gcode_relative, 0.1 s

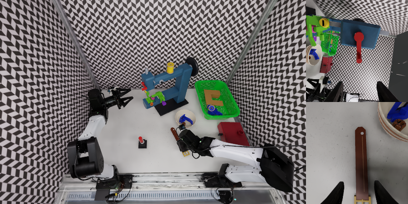R 209 -102 64, 49 22 -84, 37 -93 -4, 53. L 387 208 329, 45 -89 0, 15 8 99, 51. Camera -120 72 884, 63 1 -78, -1 -100 -2

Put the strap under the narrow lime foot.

T1 G91 G1 X0.0 Y0.0 Z0.0 A0.0 B0.0 C0.0 S51.5
T2 G91 G1 X0.0 Y0.0 Z0.0 A0.0 B0.0 C0.0 S49.6
